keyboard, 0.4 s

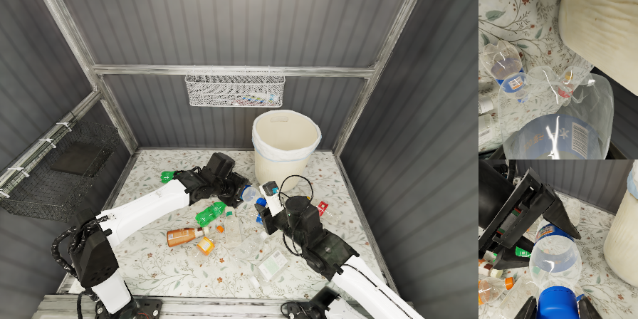R 69 562 322, -49 43 76, 83 -3 56, 29. L 17 603 398, 63 70 33, 40 -67 63, 57. Camera 809, -1 74 68, 100 1 0

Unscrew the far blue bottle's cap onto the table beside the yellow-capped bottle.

R> d8 r6 s10 i10 q9 l16 x29 L> x41
